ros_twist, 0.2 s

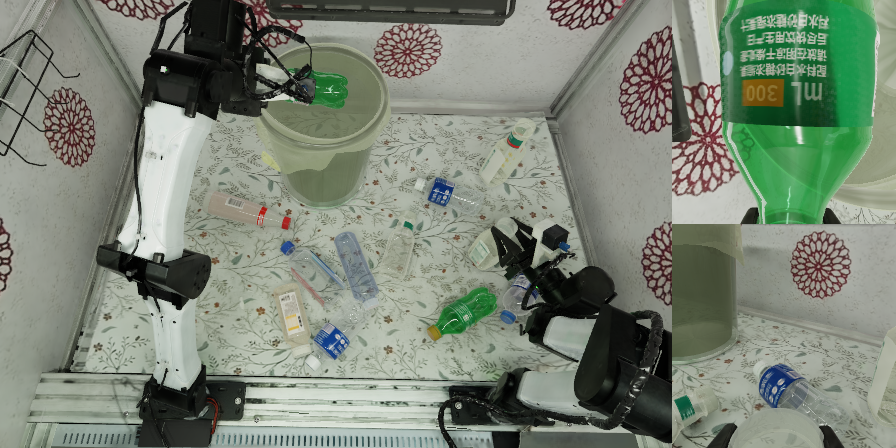R 321 -312 152, 87 48 -2, 48 -87 2, 39. L 502 167 350, 70 -19 -68, -68 10 -73, 29. Camera -25 38 860, 44 -1 -90, 1 -100 2

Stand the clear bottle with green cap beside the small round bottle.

right_twist: {linear: {x: -0.002, y: 0.001, z: 0.000}, angular: {x: 0.00, y: 0.00, z: 0.00}}
right_gripper: {position: 0.025}
left_twist: {linear: {x: 0.001, y: -0.001, z: -0.007}, angular: {x: 0.00, y: -0.02, z: -0.01}}
left_gripper: {position: 0.017}
